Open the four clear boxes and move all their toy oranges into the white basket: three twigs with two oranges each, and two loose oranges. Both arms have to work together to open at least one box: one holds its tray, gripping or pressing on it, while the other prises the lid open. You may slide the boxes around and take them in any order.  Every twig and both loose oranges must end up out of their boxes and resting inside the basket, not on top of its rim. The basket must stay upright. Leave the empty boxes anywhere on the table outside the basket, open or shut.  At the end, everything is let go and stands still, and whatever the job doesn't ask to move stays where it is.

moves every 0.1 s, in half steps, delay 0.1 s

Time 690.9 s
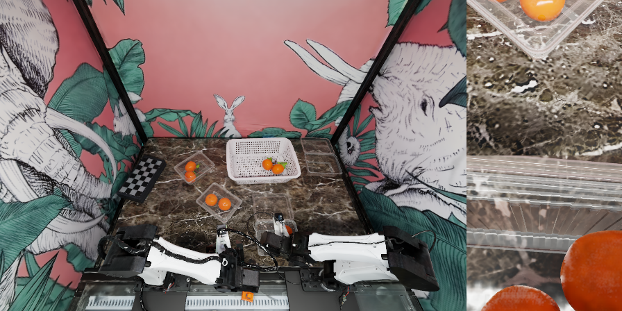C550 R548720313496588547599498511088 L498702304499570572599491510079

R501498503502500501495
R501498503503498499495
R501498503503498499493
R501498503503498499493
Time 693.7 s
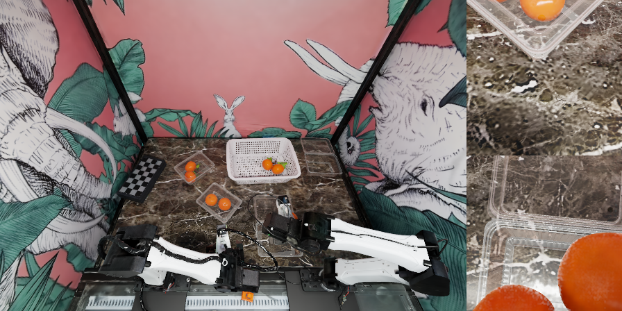C550 R544684314494589546599500512074 L498702304499570572599491510079

R487404574509500486500
R487428576508498488500
R484448577506496489500
R485464556505494491500
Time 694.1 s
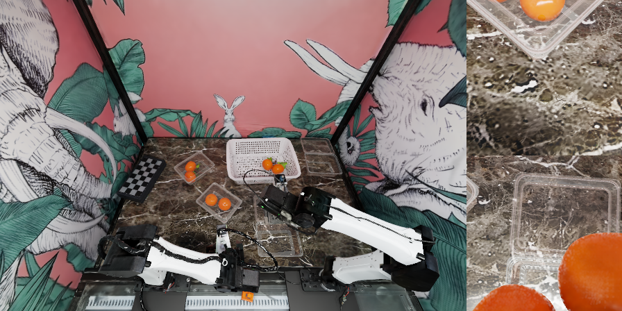C550 R540670325497587548600498509074 L498702304499570572599491510079

R477472560504492495500
R471478566503492499500
R463480582502492501500
R465482570503492503500
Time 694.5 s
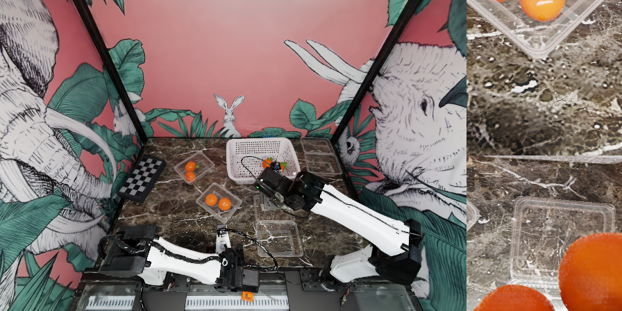C550 R538667335500588548599495509074 L498702304499570572599491510079

R463488572504490506500
R461492576504490506500
R456494591504492508500
R459494575504494506500
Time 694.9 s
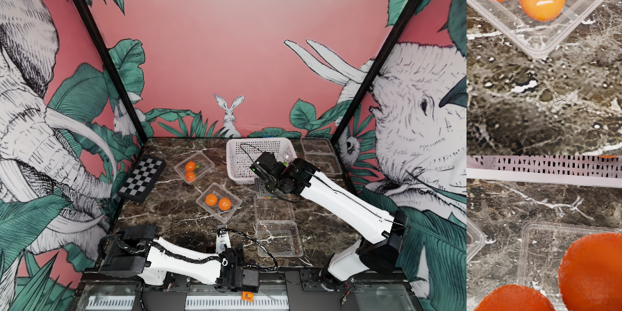C550 R534667345498589546599497511074 L498702304499570572599491510079

R461500576506494508500
R464502579506494508500
R464504593505494510500
R469502578506496508500
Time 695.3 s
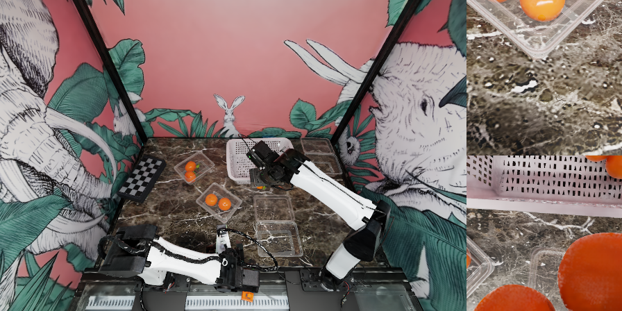C550 R530669356496589545599499512074 L498702304499570572599491510079

R468506576506494508500
R467508577506494508500
R462512591507494509500
R471510577506496506500
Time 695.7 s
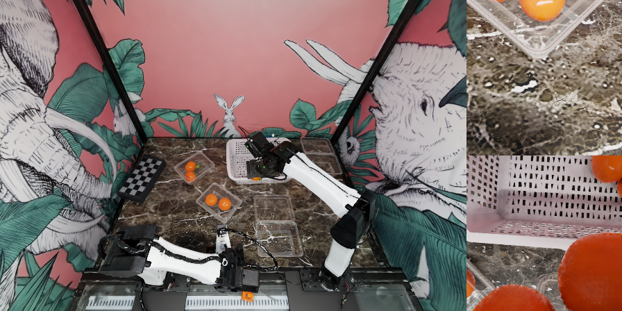C550 R527673367493589544599502513074 L498702304499570572599491510079

R472516575506494506500
R469514578507494509500
R466518592509494511500
R474516576507496509500
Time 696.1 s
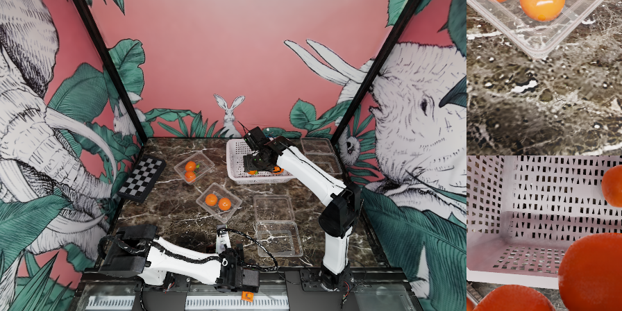C550 R524677377490590543599504514074 L498702304499570572599491510079

R475522574507496509500
R472522575507494509500
R467526590511494512500
R474522576509496510500
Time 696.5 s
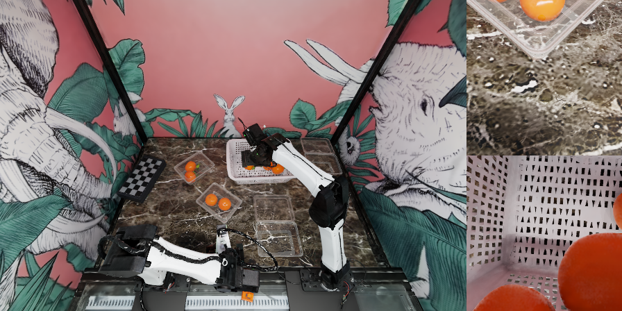C550 R522683387487589543599507515074 L498702304499570572599491510079

R477530573510496508500
R474532576511494510500
R469536589515494512500
R476530576513496511500
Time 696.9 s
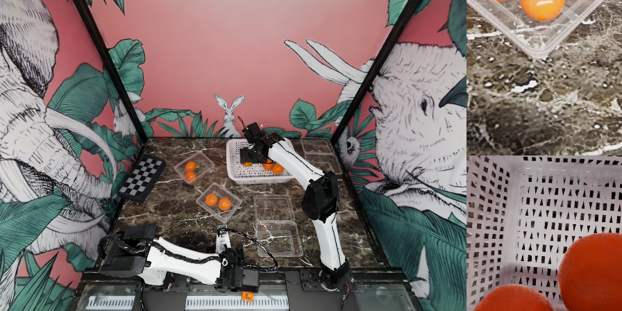C550 R520690396484589544598510516074 L498702304499570572599491510079

R478538571514498509500
R477540568514498509500
R474548576518498510500
R480538565514498509500
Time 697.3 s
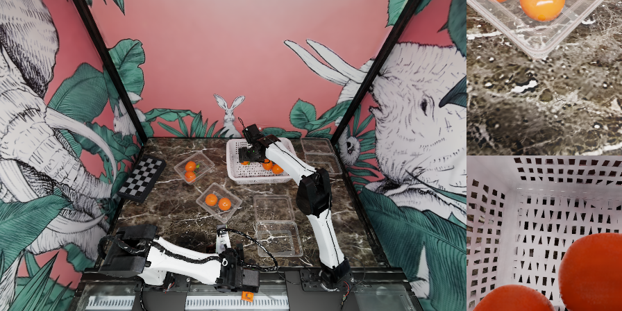C550 R518698404482587545598512516074 L498702304499570572599491510079

R488544547511498506500
R491542531511500504500
R492546523509500503500
R494548517508500503500
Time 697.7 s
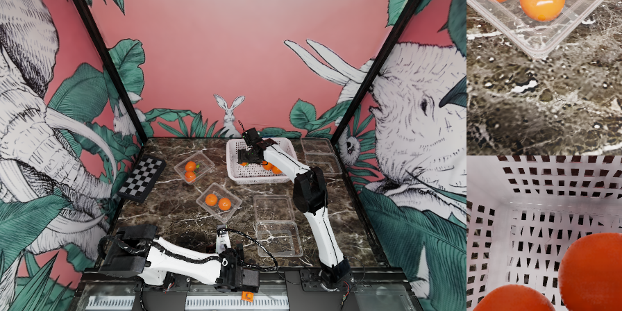C550 R518707408481586546598513516074 L498702304499570572599491510079

R491528520509500503500
R493522519508500503500
R495518515506500500500
R497520509503500499500
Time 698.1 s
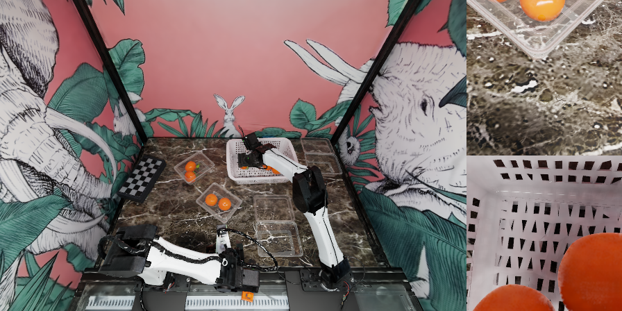C550 R518712408481586546598513516074 L498702304499570572599491510079

R500524506
R501528504499500497500
R501530503
R501528504499500497500
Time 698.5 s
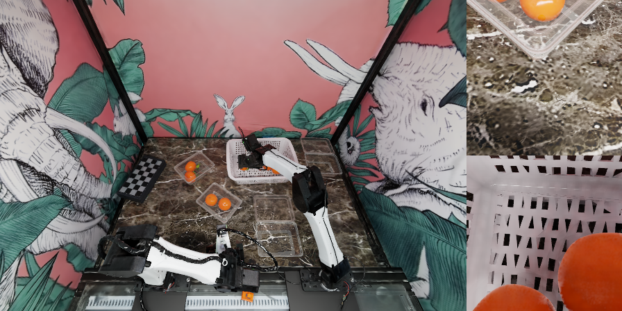C550 R519714407481587546598513516074 L498702304499570572599491510079

R501526504
R500522506
R499520508
R499520508
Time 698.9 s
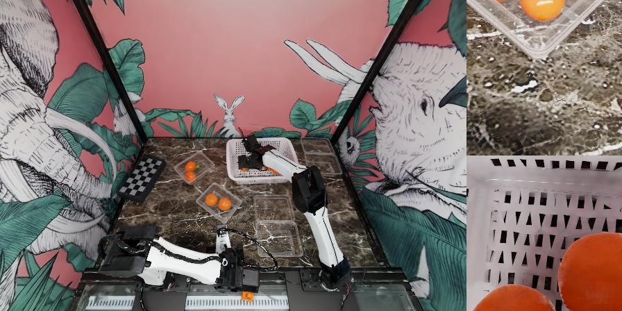C550 R519715407482587545598513516074 L498702304499570572599491510079

R499518508
R499516508
R497514508
R497506508
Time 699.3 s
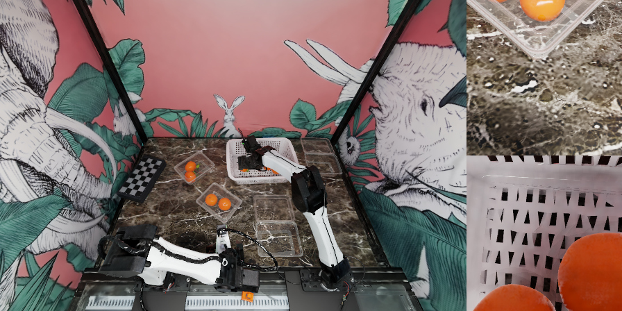C550 R519717407482588544598512516074 L498702304499570572599491510079

R497500508
R498500506
R499498504
R499496504
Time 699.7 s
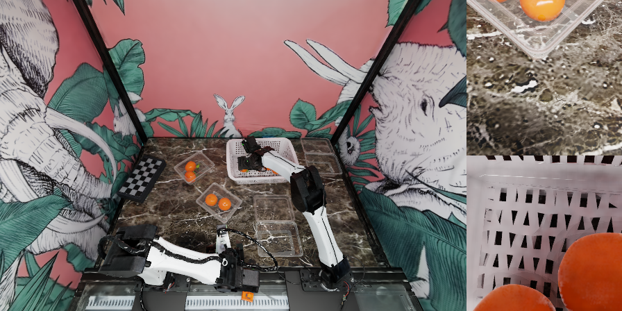C550 R519718407482588545598512516074 L498702304499570572599491510079

R499496502
R499496502
hold
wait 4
R502498501500500500516 L522498503
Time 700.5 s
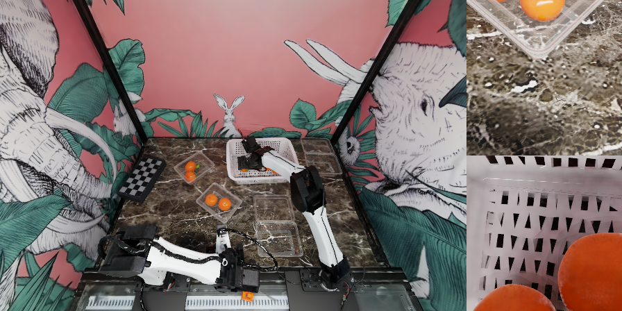C550 R518718408481587545598512516074 L498702304499570572599491510079

R503500499500500500516 L542498506
R504500495498500499510 L561498508499500502500
R504498493497500497500 L568500511
R509486486493500496500 L567500515
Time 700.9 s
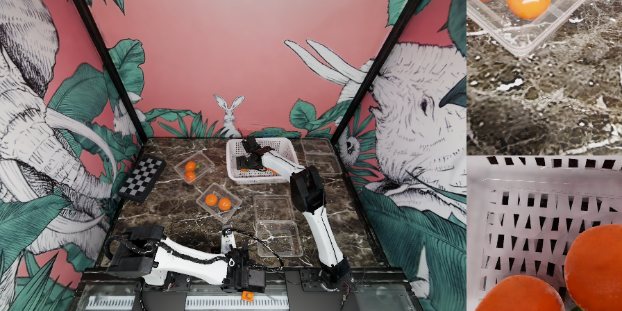C550 R518718408481587545598512516088 L503702303499570572599491510079

R513472481489500494500 L564500516
R510444482491500495500 L564502516
R510424484493500496500 L562502515
R510440484493500496500 L547504512
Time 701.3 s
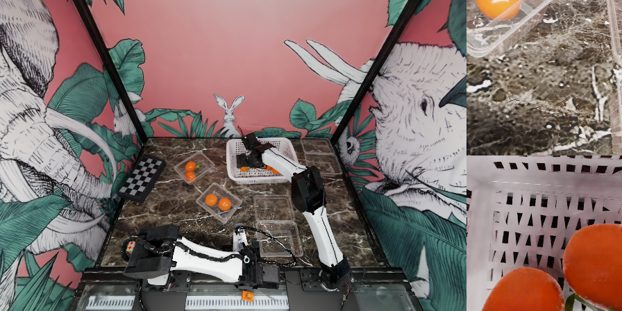C550 R519712407482588544598512516088 L513701305499570571599491510079

R513442481495500496500 L550504513
R515450475495500496500 L552504516
R514452477497500497500 L552504516
R513440481502500501500 L545506516
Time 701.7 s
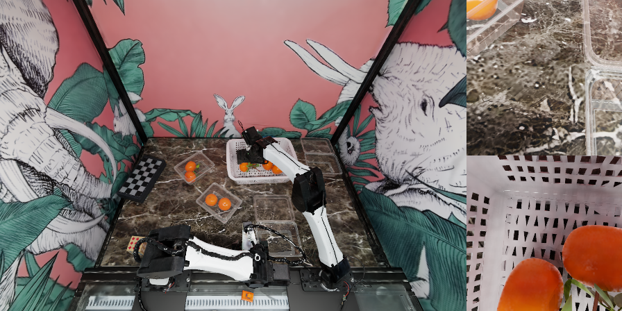C550 R519705406483589542598511516088 L520701306499570571599491510079

R512432483 L542506514
R510426482507500504500 L540506514
R510426484507500504500 L533506514
R509432486507500504500 L528506512
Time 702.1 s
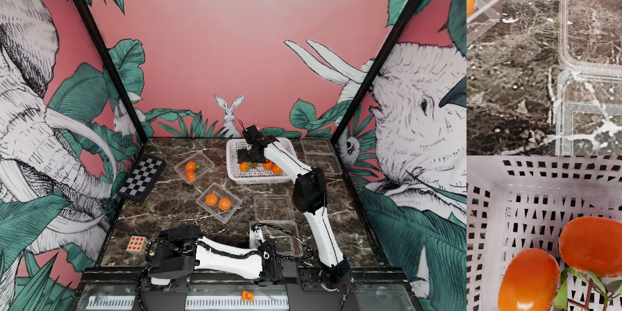C550 R520702405483589542598511516088 L526702307500570571599490510079

R510446484 L523506512
R510452482 L523506512
R511452481 L521508512
R511448481506500502500 L521508512
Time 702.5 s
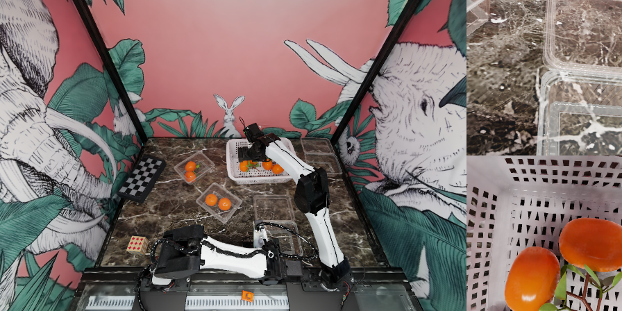C550 R520699405483589543598511516088 L529701308500570571599490509079

R510448484506500502500 L515508512
R509452486506500502500 L511508510
R506460489506500502500 L506508508
R506462489 L506508508
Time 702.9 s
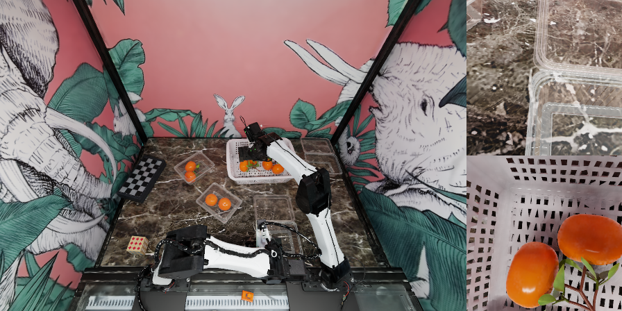C550 R521697404482589543598511516088 L531702308500570571599490509079

R506464489 L504508508
R506464489 L506508508
R505466491 L504506508
R504476495 L502504505
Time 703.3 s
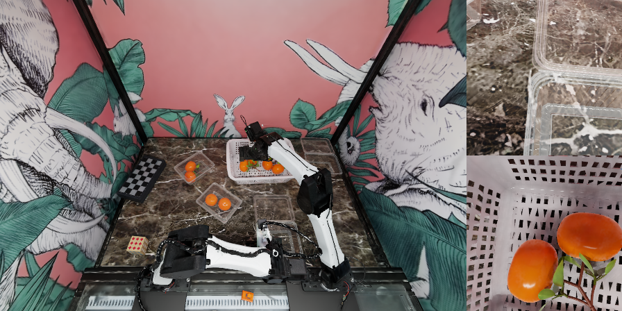C550 R521694403482588544598512516088 L532702309499570571599491510079

R503494499
R503510499
R501514498
R501514498
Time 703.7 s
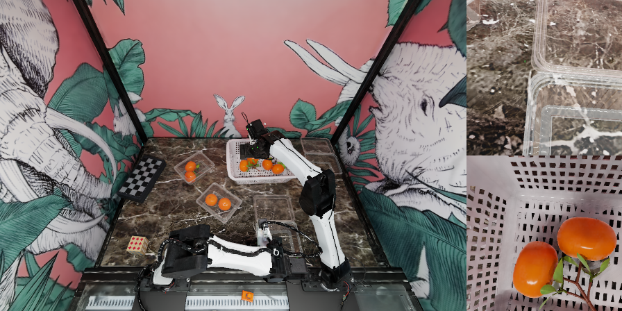C550 R521690403481587546598512517088 L532703309499570571599492509079

R500512500
R500510500
R500510500
R500510500
R499510502
R500510500
R500508500 L504506506501512492464
R500508500 L508514513502526488464
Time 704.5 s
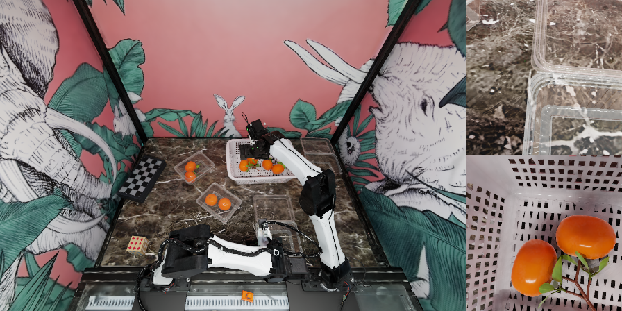C550 R522691403482587546598512516088 L532703310499570571599492509071

R499508502 L502528511502520488482
R499508502 L508520507501512485500
R497508501 L519514500500504483500
R497504501 L510514497500502487500
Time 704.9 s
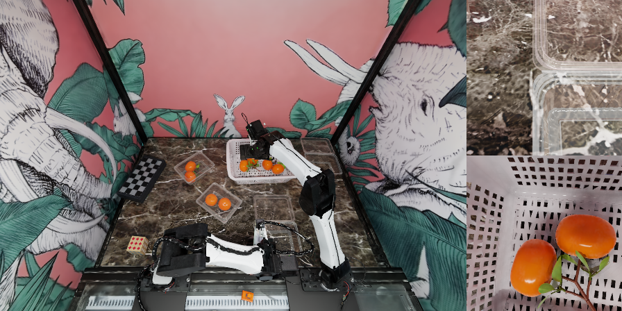C550 R522691403482587545598512516088 L530709311504570572600492502044

L501516496499500491500
R499496502 L497518497499500496500
R500494500 L495520496498500499500
R500496500 L493522496
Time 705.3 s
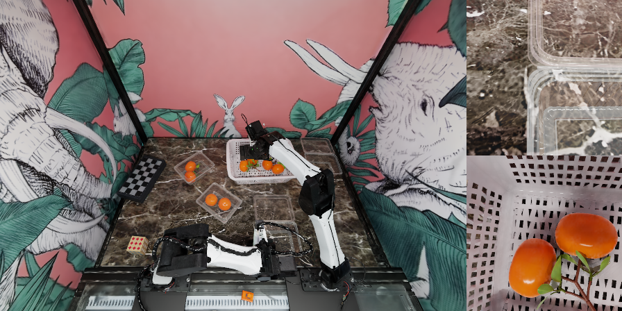C550 R522692403482588545598512516088 L531710311506569572599489501044

R500496500 L491526497499500502500
R500496500 L489528496499500504500
R500496500 L492522497
R500496500 L495516496
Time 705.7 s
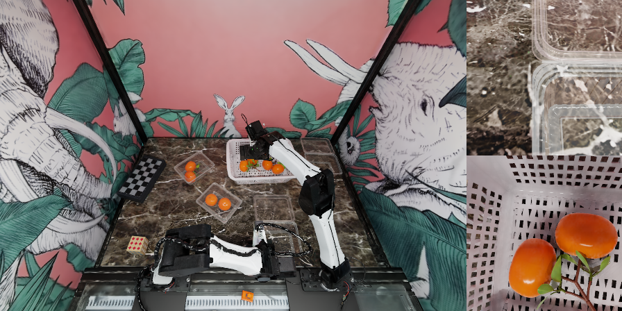C550 R522692403482588545598512516088 L530713311505570572600491501044

R500496500 L495512496
R500496500 L495510496
R500496500 L495510496
R500496500 L495510496
R500496500 L497508497
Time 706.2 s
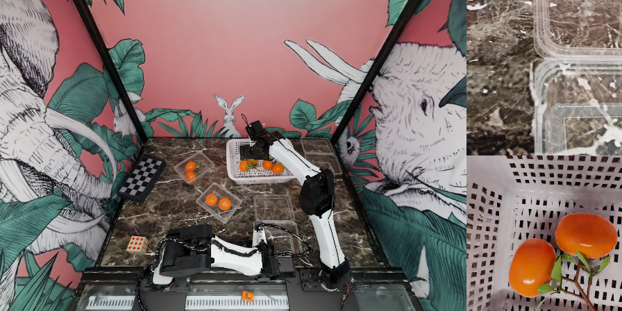C550 R522692403482588545598512516088 L529714311505570572600492501044

R500496500 L501504498
R500496500
R499496502
R497494501
